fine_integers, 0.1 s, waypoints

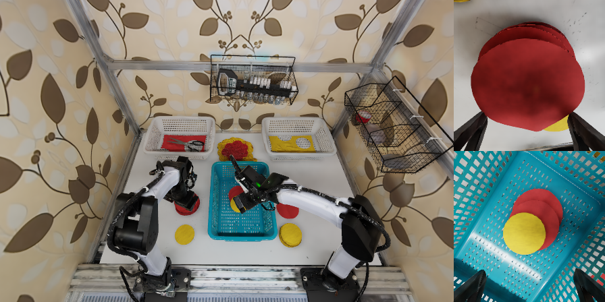R 272 -15 107, 29 20 -93, 54 -84 -1, 93. L 270 261 64, -7 5 -100, -42 -91 -2, 87. Camera -99 76 900, 62 -1 -79, -1 -100 0
27172,-1547,10746,-28636,-8369,-5211,9262,27044,26065,6401,-30332,6642,1275,8683

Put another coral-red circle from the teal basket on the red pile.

28839,223,7455,-28713,-8255,-5543,9297,27453,25830,5951,-30575,6670,799,8400
